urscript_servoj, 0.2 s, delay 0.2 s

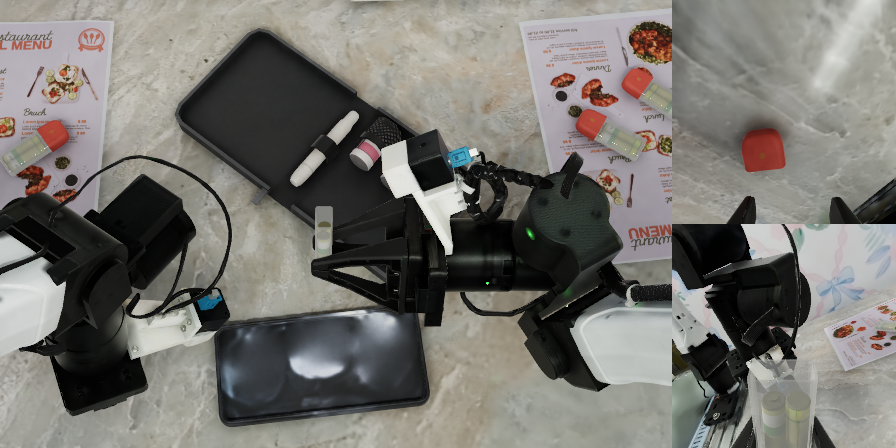R joints 30 98 28 70 -60 25, 235 -2 180, 0 100 -1, 90 0 -44, 25. L joints -34 85 50 -65 -3 32, 159 206 59, -14 14 -98, -92 -39 7, 41. Camera 3 -4 850, 36 0 -93, 0 -100 0
servoj([0.5305, 1.7146, 0.4839, 1.2230, -1.0440, 0.4398]) # right
rq_move(185) # right
servoj([-0.5933, 1.4890, 0.8668, -1.1298, -0.0570, 0.5633]) # left
rq_move(142) # left

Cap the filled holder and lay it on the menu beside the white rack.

servoj([0.5310, 1.7213, 0.4833, 1.2294, -1.0421, 0.4489]) # right
rq_move(255) # right
servoj([-0.5987, 1.4982, 0.8997, -1.1279, -0.1217, 0.5789]) # left
rq_move(139) # left
